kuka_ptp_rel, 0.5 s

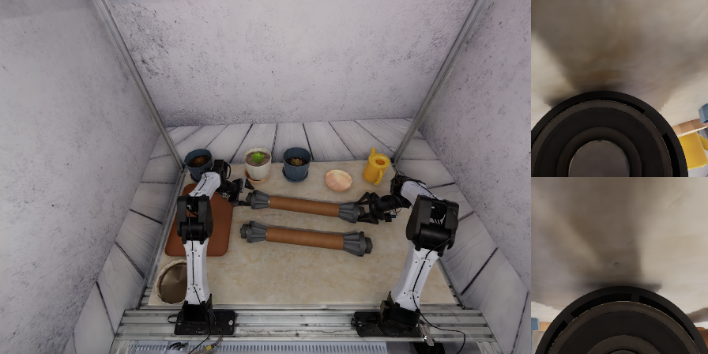R joints -17 125 91 -62 -45 80, 407 -304 55, 14 69 -71, -98 18 -2, 75. L joints -2 136 112 -56 45 -81, 490 174 66, 11 -70 -70, 95 -13 28, 75. Camera -123 50 924, 65 5 -76, 1 -100 -5

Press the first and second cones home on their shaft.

R: PTP_REL {A1 0.77, A2 -0.56, A3 -0.79, A4 1.00, A5 -0.12, A6 1.09}
R: GRIP(74.3)
L: PTP_REL {A1 -0.61, A2 0.07, A3 -0.01, A4 -0.50, A5 -2.08, A6 1.51}
L: GRIP(74.1)
